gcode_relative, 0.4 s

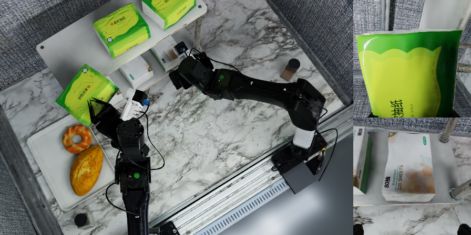R 441 -95 175, 76 -1 -65, 4 -100 6, 90. L 371 227 419, 97 17 -19, -15 -20 -97, 55. Camera -46 227 1465, 25 -15 -96, -52 -85 0

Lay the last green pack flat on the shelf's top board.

T2 G91 G1 X33.3 Y4.9 Z-14.4 A9.4 B-1.2 C-10.6 S37.9
